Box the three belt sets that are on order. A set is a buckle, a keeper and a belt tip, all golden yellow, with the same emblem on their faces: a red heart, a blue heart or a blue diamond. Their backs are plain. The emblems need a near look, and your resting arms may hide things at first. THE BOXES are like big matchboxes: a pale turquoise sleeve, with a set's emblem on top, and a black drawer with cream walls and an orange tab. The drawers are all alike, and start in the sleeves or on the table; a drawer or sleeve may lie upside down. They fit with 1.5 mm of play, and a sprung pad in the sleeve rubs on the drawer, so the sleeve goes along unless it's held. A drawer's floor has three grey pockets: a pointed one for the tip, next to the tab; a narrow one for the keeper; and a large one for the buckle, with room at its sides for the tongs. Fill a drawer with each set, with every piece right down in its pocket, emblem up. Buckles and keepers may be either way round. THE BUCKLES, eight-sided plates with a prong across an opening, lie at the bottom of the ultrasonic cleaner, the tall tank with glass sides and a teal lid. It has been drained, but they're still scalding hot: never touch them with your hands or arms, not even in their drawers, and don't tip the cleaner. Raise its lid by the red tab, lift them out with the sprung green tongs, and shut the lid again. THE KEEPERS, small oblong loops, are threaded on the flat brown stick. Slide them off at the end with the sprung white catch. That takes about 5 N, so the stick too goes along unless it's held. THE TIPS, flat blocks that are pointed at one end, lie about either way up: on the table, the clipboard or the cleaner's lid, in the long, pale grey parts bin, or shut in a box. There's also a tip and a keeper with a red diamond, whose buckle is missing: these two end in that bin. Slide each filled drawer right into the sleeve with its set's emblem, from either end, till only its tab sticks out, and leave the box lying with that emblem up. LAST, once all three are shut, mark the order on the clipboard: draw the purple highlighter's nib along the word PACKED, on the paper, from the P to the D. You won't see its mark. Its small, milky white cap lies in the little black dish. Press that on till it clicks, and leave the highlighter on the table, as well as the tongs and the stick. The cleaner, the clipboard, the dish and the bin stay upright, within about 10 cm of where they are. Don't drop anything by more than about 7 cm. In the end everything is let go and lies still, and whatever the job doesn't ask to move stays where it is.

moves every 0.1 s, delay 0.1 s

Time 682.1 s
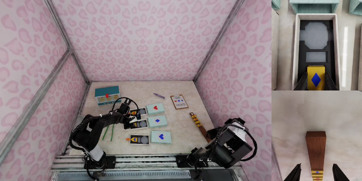C551 R639711318495598521404500473052 L500720339558581506513499401028

L501496502
L501496502
L502496501
L502497501
L502498501
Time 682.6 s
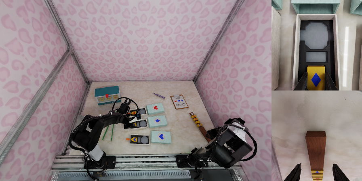C551 R639711318495598521404500473052 L500720340557582507513500401028

L502498500
L502498501
L502498501
L501498501
L501499500
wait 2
L500499498
L500498498
L500499498
L499499498
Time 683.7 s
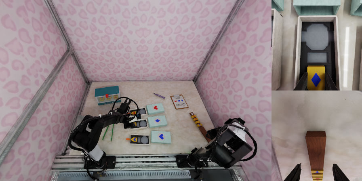C551 R639711318495598521404500473052 L500719340558581508513501401028

L499500498
L499500497
L500500498
hold
hold
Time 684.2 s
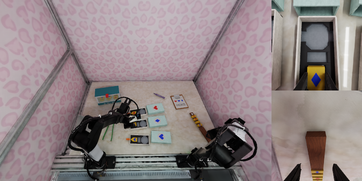C551 R639711318495598521404500473052 L500719340558581508513500401028

hold
L501502498500501499490
L502503497
L502503497
L502503497
L502504497
L501505498
L501506498
L501508498
L501508497
L500508496
L499509495
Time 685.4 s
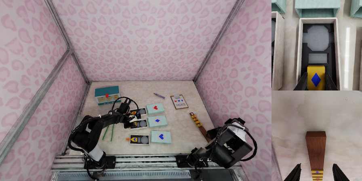C551 R639711318495598521404500473052 L501719341558581509513502401028

L499509495
L500509495
L500507496
L500505498
L500505499
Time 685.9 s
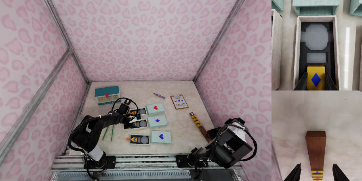C551 R639711318495598521404500473052 L500720340559581509513501401028

L500504499
L499503499
hold
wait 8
R499508503500499500500 L500501499499501501514
R499516505500498500500 L500501499499501501507
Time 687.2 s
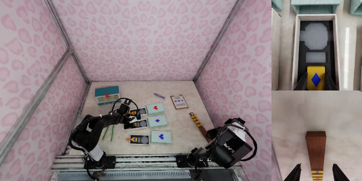C551 R639711318495598521404500473052 L500720340559581508513501401028

R499523506 L500501499499501501505
R498527507500498500500
R500523507
R502519506
R503512504 L499497499
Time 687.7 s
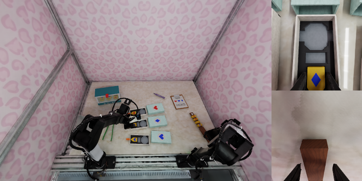C551 R638719319494598520404500471052 L501721340559580507512500401034

R502507503 L499494499
R500504502 L499486499
R499504501 L499479500
R498504501 L500476502
R497504500 L501472504504500498500
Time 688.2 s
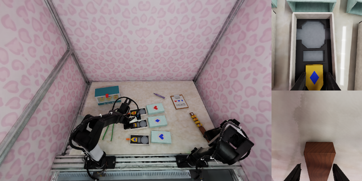C551 R639720320495598521404502471052 L500720338557582503512496401034

R497504500 L503471507506500497500
R498503499 L503471508507500497500
L504473509507500497500
L504473509507500497500
L504473510507500497500
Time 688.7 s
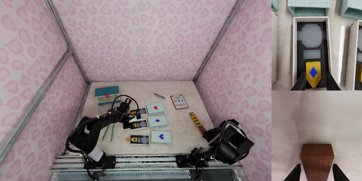C551 R638721320495598521404501471052 L499716337556583502512494401034

L504473510507499497500
L504476510507500497500
L504479509507500497500
L504481509507500497500
L504482510507500497500
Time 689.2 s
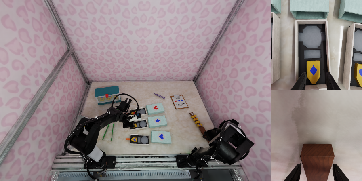C551 R638721320495598521404501471052 L499713337556583502512494401034

L505482510508499497500
L505481511508500496500
L504484510507499497500
L504489509505499498500
L502496506503499499500
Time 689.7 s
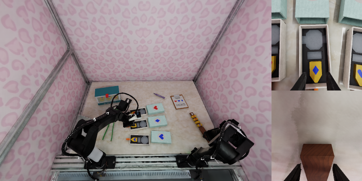C551 R638721320495598521404501471052 L500709338558581505512498401034

L501500503
hold
hold
hold
hold
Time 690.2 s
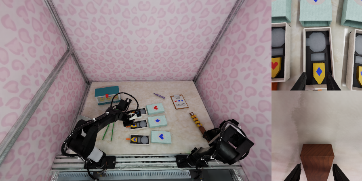C551 R638721320495598521404501471052 L500708340558581508512500401034

L500501498
hold
L499501499
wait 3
R500500500500500500460
R500500500500500500460
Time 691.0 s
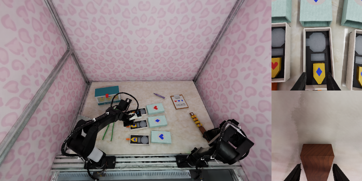C551 R638721320495598521404501471043 L500708340558581508513500401034

R500500500499500500468
R500500500500500500468
R500499501500500500468
R500492501
R500485500 L500501498
R500475500 L500501498
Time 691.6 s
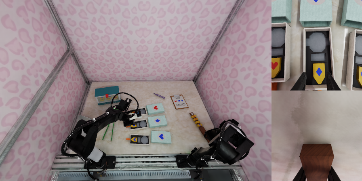C551 R638721319494598521404500471034 L500708340558581508513500401034

R501464501
R504457503
R503455503
R501468501
R499480500
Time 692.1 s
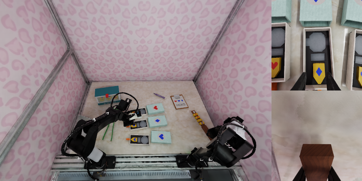C551 R639710319494598520404500471034 L500708340558581508513500401034

R499488500
R501490502
R503489503502500498490
R504489504502500497490
R505490504502500497490
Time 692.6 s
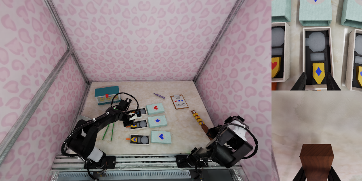C551 R637708319492598518404498472034 L500709340558581507513500401034

R504493504502500498490
R502497502
hold
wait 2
R488496507500492500490
R476492513500484500490
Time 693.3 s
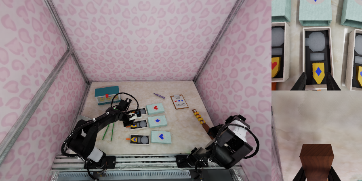C551 R638706320494598520404500471034 L500709339558581507513500401034

R466489517501478500490
R464488517501476500490
R463492516500476500490
R463495516500476500490
R463498516500476501490
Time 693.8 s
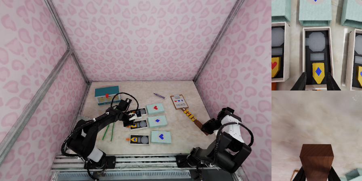C551 R623703328488598518419501442034 L500709339558581507513500401034

R465499515500476500490
R466499517500476500490
R465500517500476500490
R466502517499476500490
R466504517499476501490
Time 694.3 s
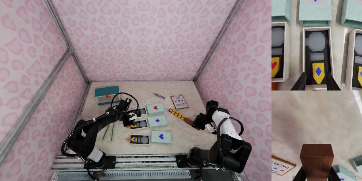C551 R609701334484598514440502420034 L500709339558581507513500401034

R466505518499476500490
R466505519499475500490
R466505520500475500490
R467505520501475500490
R466508520501475500490
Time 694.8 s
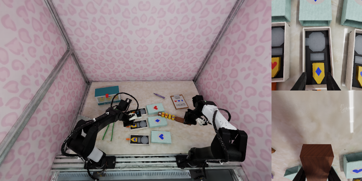C551 R594702341480598506470500405034 L500709339558581507513500401034

R466509521501475500490
R469511520501478500490 L514497502500500501507
R474512518501480501490 L529493504500500502507
R477512516501482501490 L541490507500500503500
R484510511501487501490 L533491512
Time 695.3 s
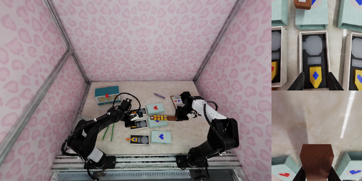C551 R581705348480598500499500400034 L505707338558581506510500401040

R487513509501490501490 L530494513499497504508
R489515507500492501490 L532496511498496505508
R489520507500492501490 L540494513499496505500
R491517506500493501490 L531496509499497504500
R494515505500495501490 L517495509499494505506
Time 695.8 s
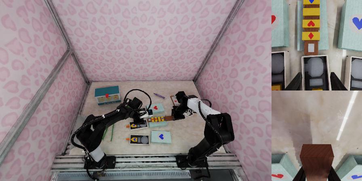C551 R576709350480598498510500401034 L520703341556583505509500400047

R497515502500497501490 L506493509498492506506
R497514500 L494494508499492505500
R498513498 L485497507499493504500
R498512496 L479501503499494504500
R499512494497498500490 L479500502500495503500
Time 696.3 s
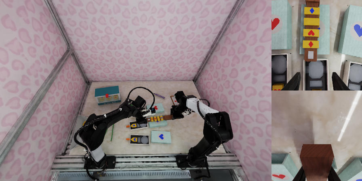C551 R576710353479598501512503401034 L520701341551586506515499401053

R499512494497498500490 L480498503501495502500
R499512493497498500490 L484498504501496501500
R499511494497499501490 L486499504501497501500
R499506497 L488499504
R499502500 L488499503
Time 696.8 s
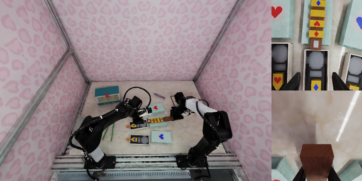C551 R576713351480598498513501401034 L515701341550586508519498402053

L488498503501498501500
L491498503
L494499503
L496500503
L497500503
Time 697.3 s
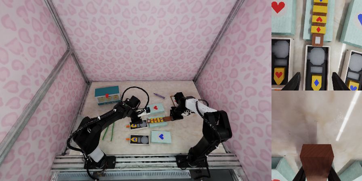C551 R575713351479598498514501401034 L512701341549586509521498402053

L497499503
L497499503
L497499503
L498499502
hold
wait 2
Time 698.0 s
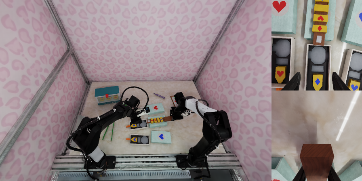C551 R575713351479598498514501401034 L511700342549587509521499402053

L512502500500502500500
L524503500500504499500
L534504502500505499500
L541505506500505499500
L543505508501504498500
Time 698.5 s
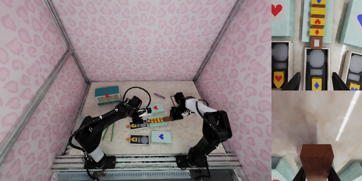C551 R575713351479598498514501401034 L516701341549587507517499401053

L542505510501503498500
L542504509501502498500
L541504509501502498500
L532503507
L521503506
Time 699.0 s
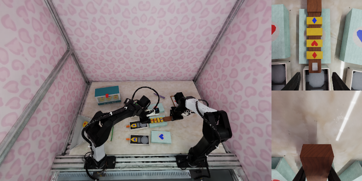C551 R575713351479598498514501401034 L529703343549587505511499401053

L513502505
L513508505
L515513506
L515514505
L514516503
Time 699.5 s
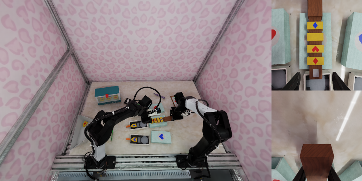C551 R575713351479598498514501401034 L531704344550587506512500401053

L513516502
L512517501
L510519500
L509520499
L509521499
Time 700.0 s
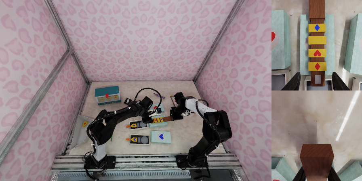C551 R575713351479598498514501401034 L532707345551586507512501401053

L509519499
L508517499
L508514498
L508512498
L507512498
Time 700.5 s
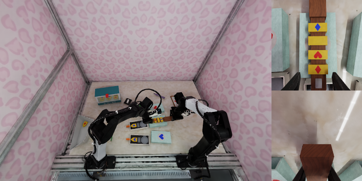C551 R575713351479598498514501401034 L533709345551586507512501401053

L505511498
L503506499
L502501500
hold
hold
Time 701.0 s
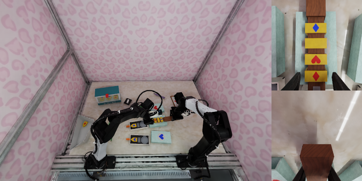C551 R575713351479598498514501401034 L535712345550586506512500401053

hold
L500500500500501500460
L500500500500501500460
L500500500500501500465
L500500500500501500465
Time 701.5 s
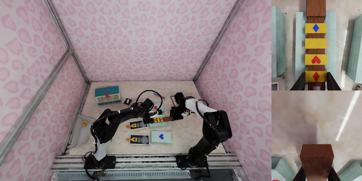C551 R575713351479598498514501401034 L535712345550586506512500401035

L500500500500500500465
L487500500
L475500501
L467500498
L461500496
L460500495
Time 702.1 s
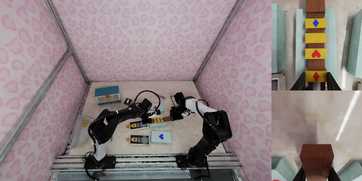C551 R575713351479598498513501401034 L531712345553585506511500401035

L461500495
L461500494
L464499494
L472498495
L485493496
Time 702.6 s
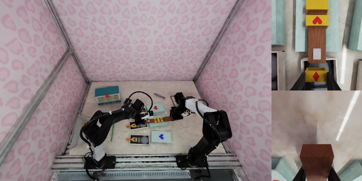C551 R575713351478598498513501401034 L518714343550587505513498401035

L494489498
L496489497
L496490498
L496475497
L496461498
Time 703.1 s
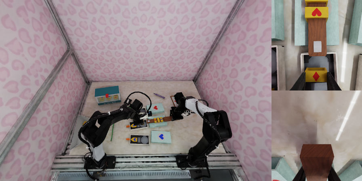C551 R575713351478598498513501401034 L516713343550587505512499401035

L498466499
L501475502
L500489500
L500495499
L501494501
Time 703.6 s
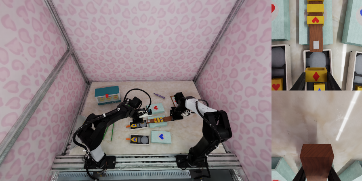C551 R575713351478598498513501401034 L515706342550587505512500401035

L502494502
L503493503
L503494503
L502496502
L501498501
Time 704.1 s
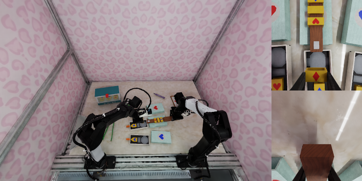C551 R575713351478598498513501401034 L515705342550586505512499401035

hold
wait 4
L485499499500494500490
L470498497499489501490
L461499495498485502490
L456502493497483503490
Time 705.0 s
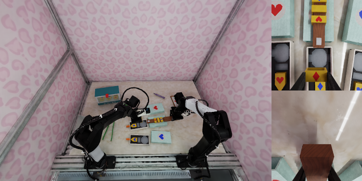C551 R575713351478598498513501401034 L511702343551585509517500401035

L454507491496482504490
L453511491495482506490
L452510491495481506490
L452510492494481506490
L453511491494482506490
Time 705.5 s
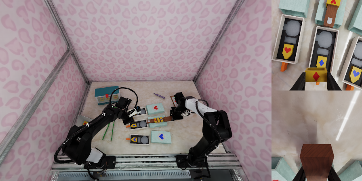C551 R575713351478598498513501401034 L495699341549585518537499407035

L452511490494482506490
L451512488494482506490
L453512488493482506490
L452512488493482506490
L452512487492482506490
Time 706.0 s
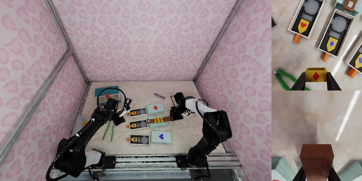C551 R575713351478598498513501401034 L476697340542587527558498419035

L454514486492483506490
L454513486492483506490
L454513485492483506490
L455513485492484505490
L455513484492485505490
